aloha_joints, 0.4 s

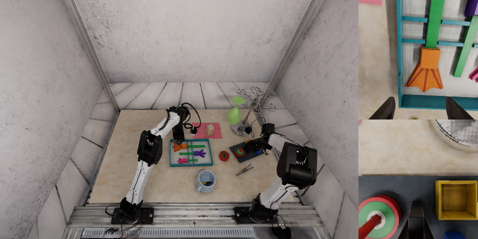R joints -17 100 60 -32 -15 -35, 368 -372 49, 38 15 -92, 36 -93 0, 14. L joints -29 138 129 -80 3 56, 411 76 76, -1 -4 -100, -99 -11 1, 59. Camera -144 76 886, 67 0 -74, 0 -100 0
[-0.502, 2.411, 2.256, -1.399, 0.051, 0.971, 0.62, -0.290, 1.752, 1.055, -0.556, -0.262, -0.614, 0.15]

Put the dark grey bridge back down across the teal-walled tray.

[-0.368, 2.309, 2.160, -1.334, 0.087, 0.897, 0.82, -0.290, 1.688, 1.142, -0.690, -0.270, -0.613, 0.00]
